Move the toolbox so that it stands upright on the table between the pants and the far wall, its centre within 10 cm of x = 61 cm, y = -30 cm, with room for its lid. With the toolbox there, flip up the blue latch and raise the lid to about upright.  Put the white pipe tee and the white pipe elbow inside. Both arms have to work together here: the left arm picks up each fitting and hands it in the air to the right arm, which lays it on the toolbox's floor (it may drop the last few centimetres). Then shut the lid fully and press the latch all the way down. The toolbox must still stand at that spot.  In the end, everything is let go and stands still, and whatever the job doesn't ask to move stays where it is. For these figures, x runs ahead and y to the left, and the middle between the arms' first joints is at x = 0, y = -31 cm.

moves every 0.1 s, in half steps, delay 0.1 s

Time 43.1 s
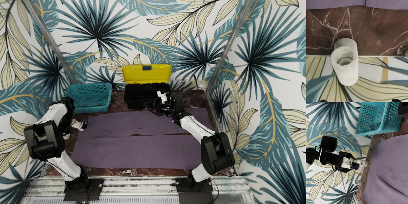C550 R492660373407519530527593525073 L363699352454588485516491402060

R503496489 L486478525517500510500
R503496489 L488478522517500508500
R503496489 L487478520517498508500
R503496489 L489480520517498508500
R503496489 L489480520515498508500
R503496489 L489480520515498508500
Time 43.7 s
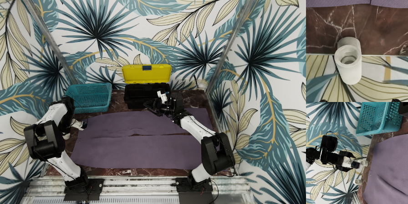C550 R492660373406519530527593525073 L362699353454588486515492402060

R502498493 L489478520515498508500
L489480520517500508500
L489480520516500506500
L489480520516498506500
L491480519514498506500
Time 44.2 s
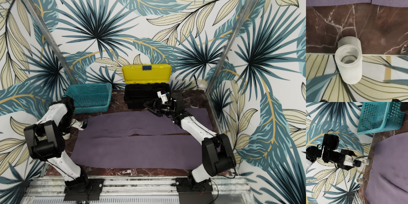C550 R493659372406518529526593524073 L362699353453587486515492401060

L491480519514498506500
L491478519516498506500
L491478519516498506500
L491478519516498506500
L482508516514498506500
L470536511516496506500
L464556506514496506500
L460560507512496507500
L462550519514500506500
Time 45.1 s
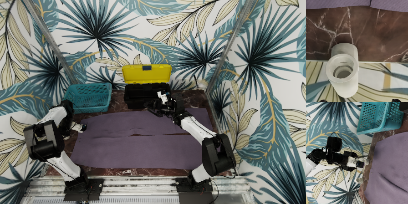C550 R493660372406519529526594524073 L359706351453587486518493402060

L463546523512500507500
L462540521512502505500
L466542518509502504500
L474528518509502504500
L483514520509502504500
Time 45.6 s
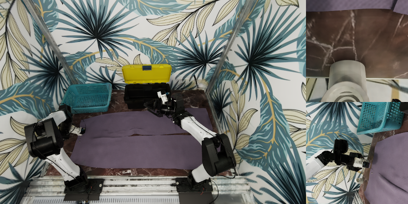C550 R493660372406518529526594524073 L354715350453587486519495402060

L491502519509502504500
L492500517509502504500
L494500514509500504500
L495500512507500502500
L495498512507500502500
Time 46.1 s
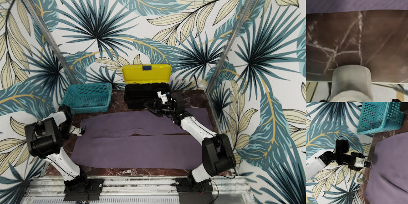C550 R493660372406518529526594524073 L353717351452587488518496402060

L496498514507500502500
L494498514507500502500
L493498512507500502500
L494498514507500502500
L494498514507500502500
L494498514507500502500
L494496514507500502500
L494496514507500502500
L495498512507500502500
L495498512507500502500
L495498512507500502500
L496498509507500502500
L496498509
L496498507
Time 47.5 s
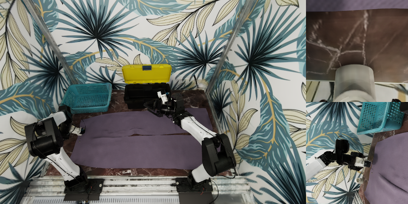C550 R493660372406518529526594524073 L353717352452587489518497402060

L496498507
L498498507
L498498507
L498498507
L498498507
L498498507
L497498505504500501495
L499498504502500501495
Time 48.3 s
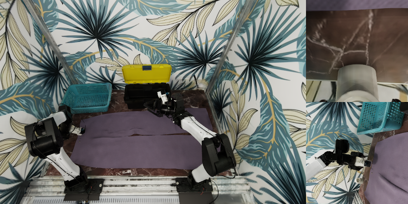C550 R493660372406518529526594524073 L352717352451587490518498402059

L499496502502500499490
L499496502502500499490
L499496502502500499490
L499496502502500499490
L499496502502500499490
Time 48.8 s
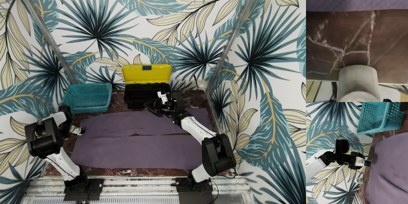C550 R493660372406518529526594524073 L352717353451587490518499402042

L499496502502500499490
L499496502502500499490
L499496502502500499495
L499496502501500502495
L499496502501500502495
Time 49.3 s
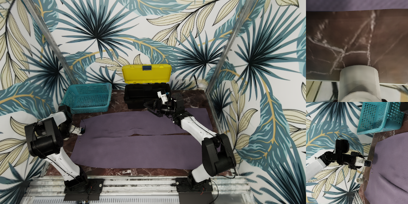C550 R493660372406518529526594524073 L352717353451587490518499402037

L499496502501500502505
L499496502
L499496502
L499496502
L499496502
L499496502
L499496502
L499496502
L499496502
hold
hold
L499496502
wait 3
L509468502
L516438506
L534406515510500499500
L550390523520498496500
L576416553544498487500
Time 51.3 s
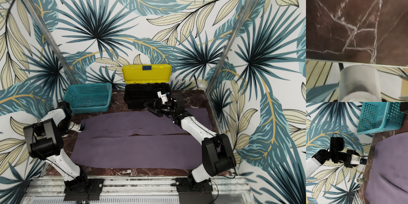C550 R493660372406518529526594524073 L354707356450586494516502401037

L593450586564498477500
L611474612580502467500
L618482629590504460500
L624468629593508453500
L628448634596512450500
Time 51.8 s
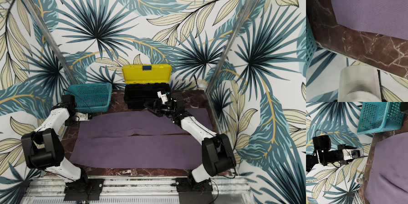C550 R493660372406518529526594524073 L372696372461587529515538409037

L638426627594520444500
L648416618591524441500
L657412599584530437500
L665408584577536434500
L673408561568542431500
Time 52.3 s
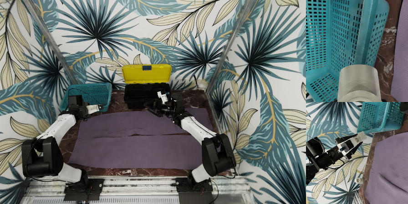C550 R493660372406518529526594524073 L398686390491570571522571433037

L679406545561546431500
L685410522551552429500
L688414503544556429500
L686420480534560430500
L683428462526564430500
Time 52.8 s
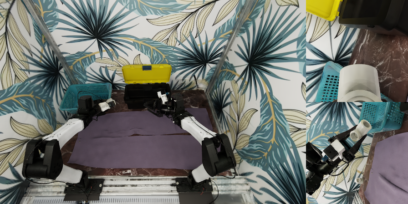C550 R493660372406518529526594524073 L431676395535544583534576445037

L675436442519568434500
L666444428512570438500
L642460422506566446500
L619468420502560456500
L573476444503542468500
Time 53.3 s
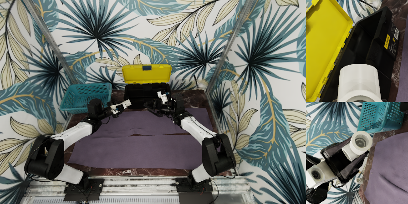C550 R493660372406518529526594524073 L462668385575520563537567435037

L540482464504528478500
L517488480504516486500
L513496486502510491500
L509504489500508494500
L507504490501508496500
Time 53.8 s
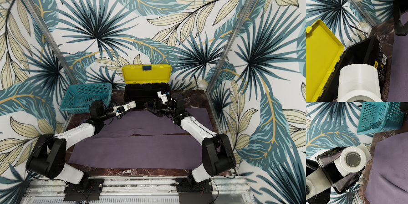C550 R493660372406518529526594524073 L469664380583512554535564432037

L506504492503506495500
L506504492503506495500
L506504492503506495500
L506506492501506496500
L506506492501506496500
L506506492501506496500
L506506492501506496500
L506506492501506496500
L506506492501506496500
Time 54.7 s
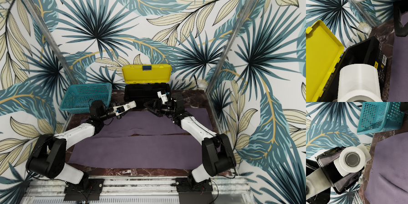C550 R493660372406518529526594524073 L469664380584512554535564432037

L504506493501506496500
L503504495
hold
hold
hold
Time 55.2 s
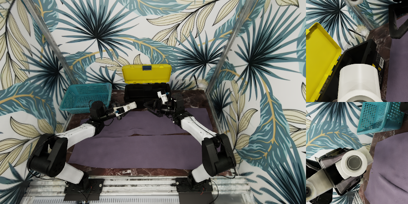C550 R493660372406518529526594524073 L469665379585510551534563431037

hold
hold
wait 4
R474500510502500499500
R449502519504500499500
R432502530
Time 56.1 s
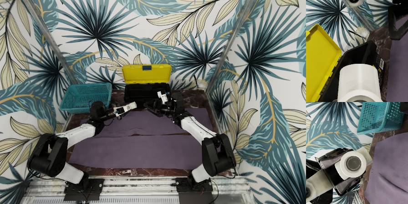C550 R492660372406518529526593525073 L470665379586509551534564431037

R421504535506502498500
R431502534506504500500
R441502534504506501500
R447502532504506501500
R447502532502506501500
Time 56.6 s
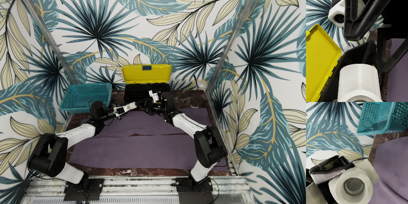C550 R480662375406519528526593526073 L470665379586509551534564431037

R459500524
R474500518
R485498515
R489496513
R489498512
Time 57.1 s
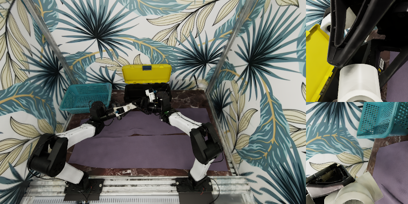C550 R475662377406519529527593526073 L470665379586509551534564431037

R489498512
R489498512
R489498512
R489498512
R488498508
R490500503
R496500501
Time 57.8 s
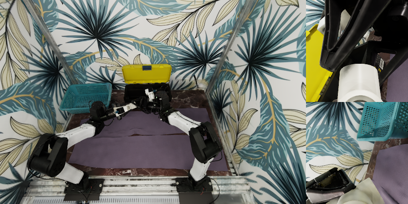C550 R474662379406518530527593527073 L470665379586509551534564431037

hold
hold
R498500501500500500495
R498500501500500500495
R498500501500500500490
R498500501500500500490
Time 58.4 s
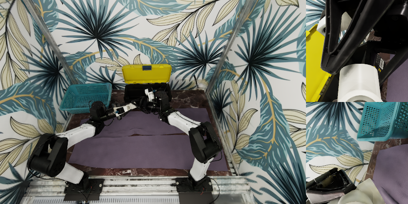C550 R474662379406518530527593527068 L470665379586509551534564431037

R498500501500500500490
R498500501500500500490
R498502501500500500490
R500502500500500500490
R500500500500500500490
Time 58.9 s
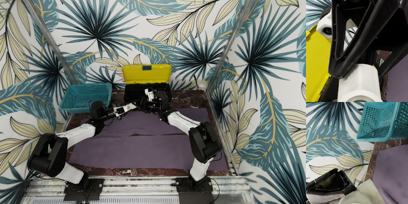C550 R474662379406518530527593527048 L470665379586509551534564431037

R499500498500500500490
R499500498500500500490
R499498498500498500490
R499498498500498500490
R499498498500498500495
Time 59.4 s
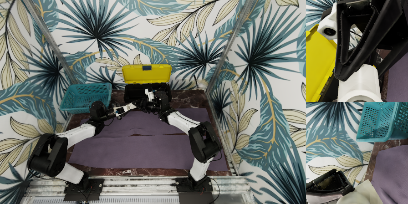C550 R474662379407518531527593526037 L470665379585509551534564431037

R499498498500498500495
R499498498500498500495
R499498496500498500505
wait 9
R501498498 L502502499500500500523
L500502500500500500523
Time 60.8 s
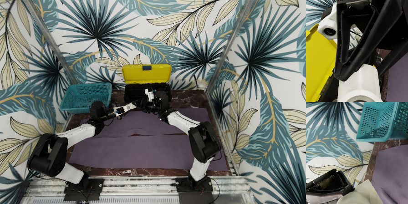C550 R474662379407519531527593526037 L469665379585509551535564431041

L500500500500500500514
hold
R527488513504504499500 L471498485
R553476524503506497500 L444494470
R565486575510522478500 L404506484496484509500
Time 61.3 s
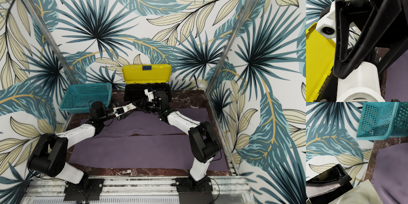C550 R474662379406519529527593526037 L468667378585511551534562430059

R572496621520540461500 L385506504496470516500
R575520647526550438500 L376528531489456526500
R585570659521558421500 L373560549479446535500
R610614645511560401500 L364582547470442542500
R633628632506558390500 L354580544470440548500
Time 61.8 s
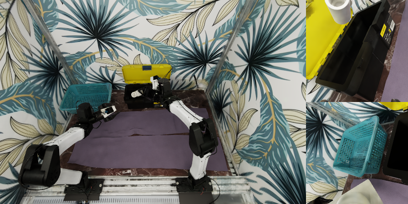C550 R484657402422532553554578531037 L444673381569526568544560433059

R654616608502552383500 L346572527469442552500
R663598589499544382500 L341572512466444555500
R656600572491534388500 L338574488460450555500
R648608566482526395500 L337572469456452556500
R616626563477518419500 L341568447450458558500
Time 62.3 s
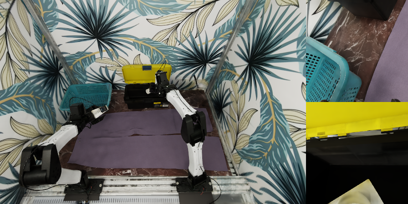C550 R504670424468563571594530516037 L415689384529558576549559436059

R587640556473512441500 L347562429446462557500
R561642545474508462500 L351552409441468556500
R544634539478506473500 L356544396436472554500
R534612530482506482500 L367530378431476551500
R530590527488506489500 L377522367428480548500
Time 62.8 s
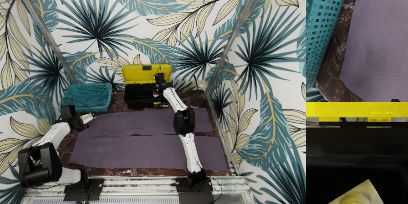C550 R513693436490576564599505510037 L387700370490584553548551428059

R529578521491506490500 L387506351423486545500
R528574519493506491500 L395496343420490541500
R527556515494506493500 L410482337417494536500
R526540509496506493500 L421470333413496531500
R525524507498506494500 L438462347419500523500
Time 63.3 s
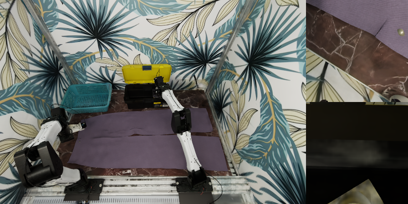C550 R514704439492579561599503510037 L366702343465593510548527416059

R524516504498506494500 L450456360426502519500
R524516504498506494500 L471464404448504513500
R524516504498506494500 L485474442467504507500
R524516504498506494500 L492480471480504504500
R524516504498506494500 L493482483488504503500
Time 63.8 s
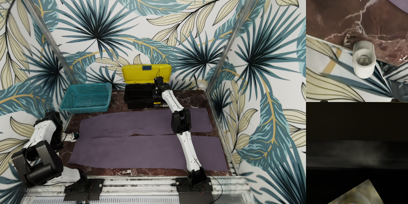C550 R514705439492579561599503510037 L360698325457588480547503412059

R524516504498506494500 L492484488490502503500
R520516503498504494500 L493486490493502504500
R511516501 L493486490493500504500
R504516499 L493486491495500504500
R501516498 L493486491494500502500
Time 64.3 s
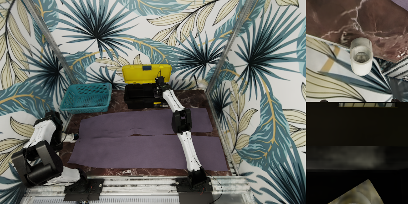C550 R517705440495579561600501508037 L359698324457588479546501411059

R501516498 L493486491
R501516498 L493486491494500502500
R501516498 L493488491
R501516498 L495488491494502502500
R501516498 L496490493
R499516498 L496490493
R501516498 L496490493
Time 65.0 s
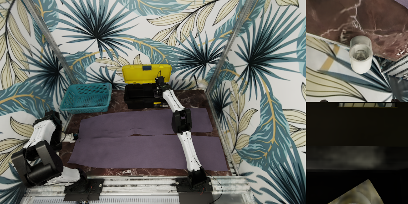C550 R517705440495579561600501508037 L359697324457588478546501411059

R501516498 L496490495
R501516498 L496490495
R501516498 L496490495
R501516498 L496490495
R501516498 L496490495
R501516498 L496492495
R501516498 L497496497
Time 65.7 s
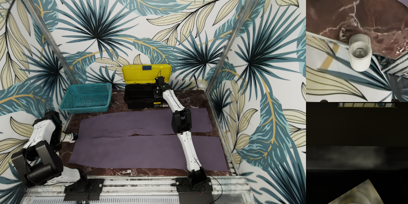C550 R517705440495579561600501508037 L359697324456587478545500411059

R501516498
R499516498
R499516498
R499516498498500499514
R499514498498500499514
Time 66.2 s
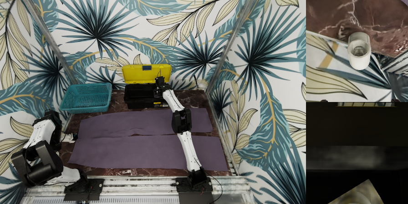C550 R517705440495579561600500508039 L359696323456587477545499411059

R499514498498500499510
R501514496
R499514496
R501514496
R501514496
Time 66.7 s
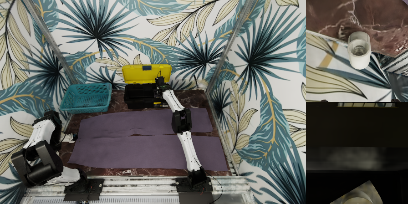C550 R517705440495579561600500508051 L358696323456587477545499411059

R501514496
R500488492
R501460487498500501500
R500430479500500500500 L497528497500498500500
R500412471502500499500 L493556491500494500500
R503394451504500499500 L490578488
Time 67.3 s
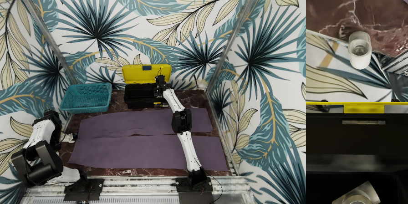C550 R517701440495578562600500508051 L358697323456587477546500411059

R506362442511500501500 L488584487
R504336426517500501500 L481570493
R497328424524500504500 L477556498505500505500
R492348407524500504500 L475552499505500505500
R492372392522500504500 L476550496
